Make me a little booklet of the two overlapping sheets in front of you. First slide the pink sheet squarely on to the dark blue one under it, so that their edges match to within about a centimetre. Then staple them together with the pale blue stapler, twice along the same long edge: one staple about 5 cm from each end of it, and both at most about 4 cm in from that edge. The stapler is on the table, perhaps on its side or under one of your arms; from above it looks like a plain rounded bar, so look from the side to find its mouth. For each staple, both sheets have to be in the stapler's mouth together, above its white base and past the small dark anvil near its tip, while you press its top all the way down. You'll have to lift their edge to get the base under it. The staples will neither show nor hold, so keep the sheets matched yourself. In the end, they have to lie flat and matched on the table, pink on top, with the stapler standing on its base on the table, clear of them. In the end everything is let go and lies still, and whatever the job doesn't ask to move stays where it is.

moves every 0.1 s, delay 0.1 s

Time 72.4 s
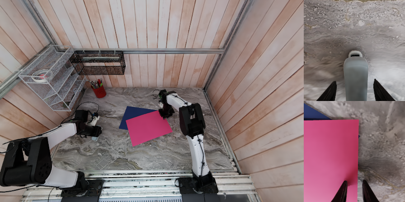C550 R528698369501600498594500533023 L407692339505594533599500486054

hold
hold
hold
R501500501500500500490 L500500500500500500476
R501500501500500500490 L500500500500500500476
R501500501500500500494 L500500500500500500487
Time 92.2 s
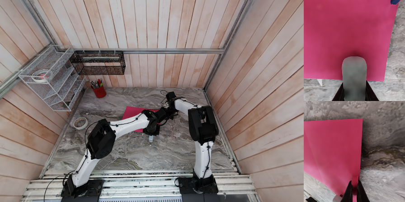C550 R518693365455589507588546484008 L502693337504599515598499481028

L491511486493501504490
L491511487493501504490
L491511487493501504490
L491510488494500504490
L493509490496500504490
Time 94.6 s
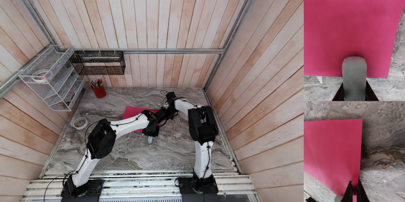C550 R518693365455589507587546484008 L501695335503599511598500480028

L498475499513499498490
L503472504518499496490
L509470510521499493490
L513469516523499491490
L509470520520499490490
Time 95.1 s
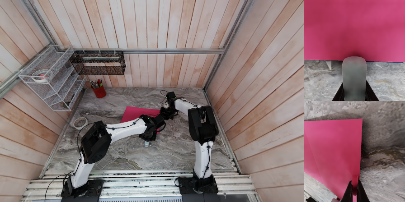C550 R518693365455589507587546484008 L495694329498598517598506479028

L502471523517498490490
L489473525514498491490
L478474528512499492490
L469475531511499492490
L467475533511499492490
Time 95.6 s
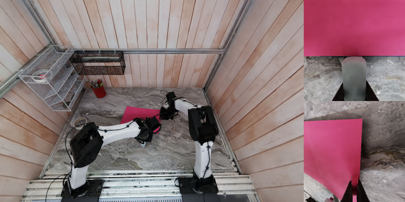C550 R518693365455589507587546484008 L488693329499597524598505480028

L470476532512500492490
L472476531512501492490
L473476531512502492490
L471477532512502493490
L484477529512502493490
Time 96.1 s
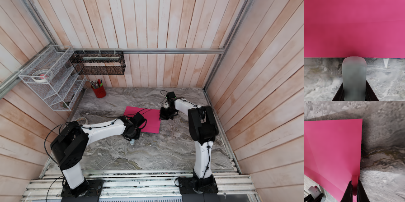C550 R518693365455589507587546484008 L470693333500597523598504482028

L486477529512502493490
L488477528512502494490
L484478528512501494490
L490477527512501495490
L493478527512501495490
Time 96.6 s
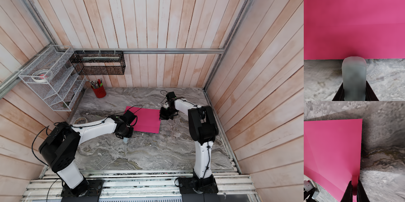C550 R518693365455589507587546484008 L459694336502597523598502481028

L495478526513501496490
L494478526513501496490
L493478526513500496490
L494478526513500496490
L494478526513499497490
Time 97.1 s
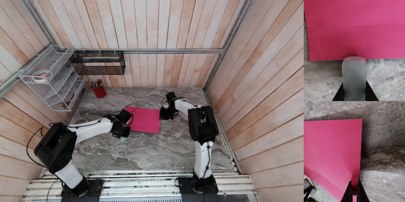C550 R518693365455589507587546484008 L456694336504597522598501480028

L494478526513499497490
L494478526512499497490
L496478525512499497490
L498478524512499498490
L501478523513500498490
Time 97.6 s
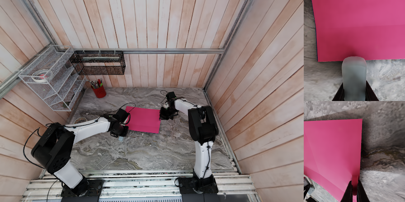C550 R518693365455589507587546484008 L452694337504597522598500480028

L502478523513499498490
L502478523513499498490
L502478523512499498490
L502479522511499498490
L503482519510499497490
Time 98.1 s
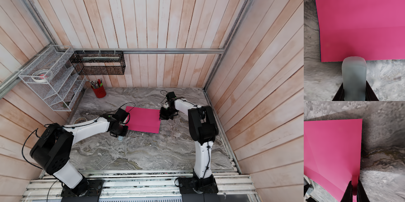C550 R518693365455589507587546484008 L452692338504597525598501479028

L504487516508499497490
L506489512506500497490
L507491509505501497490
L506493506503501498490
L505495505
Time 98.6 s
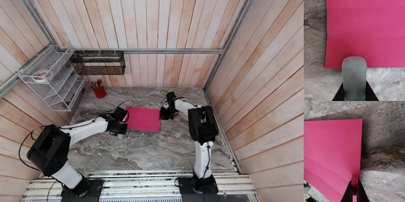C550 R518693365455589507587546484008 L451690342504595531598502481028

L504496503
L503497502
L502499500
hold
L502501499
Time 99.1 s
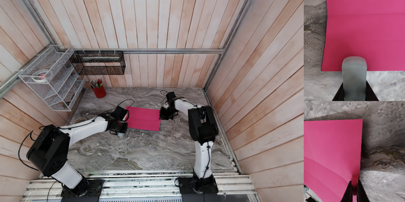C550 R518693365455589507587546484008 L452688343505594532598501480028

hold
L499504498
L497507496
L496510495
L495513493
L495515492497500500490
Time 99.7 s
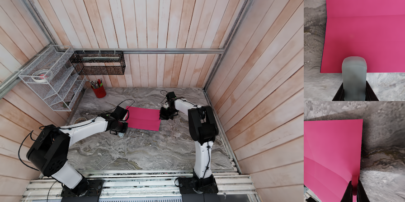C550 R518693365455589507587546484008 L452689344506594534598501480028

L495516493495500501490
L496516495491500501490
L496518494487499502490
L496520495483499503490
L496520493481500504490
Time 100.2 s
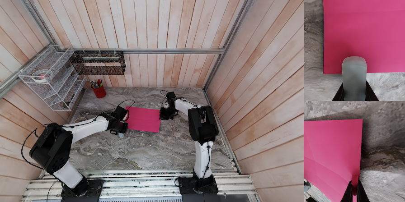C550 R518693365455589507587546484008 L452691344506595529598500480028

L494520490480500504490
L493520486479500505490
L491522482481500505490
L491521479484500504490
L490520478487500504490
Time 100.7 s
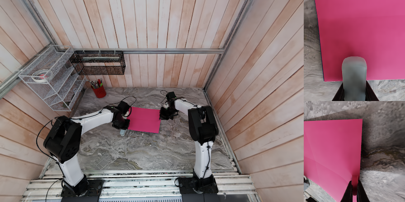C550 R518693365455589507587546484008 L454692347504598518598500480028

L490519480489499503490
L490519480489499503490
L490519480489499503490
L491518481489499504490
L491515482491500504490
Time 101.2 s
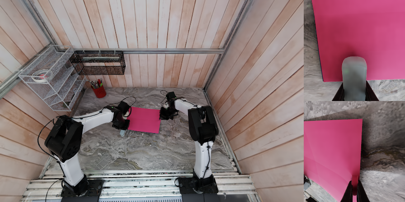C550 R518693365455589507587546484008 L453693346504599515598499480028

L493509487494500503490
L494507489495500502490
L495507489495500502490
L495507490496500502490
L495506490496500502490
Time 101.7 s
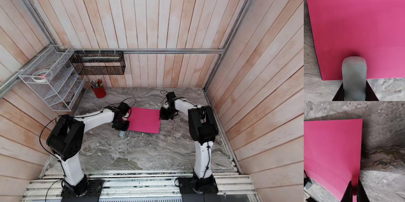C550 R518693365455589507587546484008 L453695345503599512598500480028

L495506490496500502490
L495506491496500502490
L495506491496500502490
L495506491496500502490
L496506491497500502490
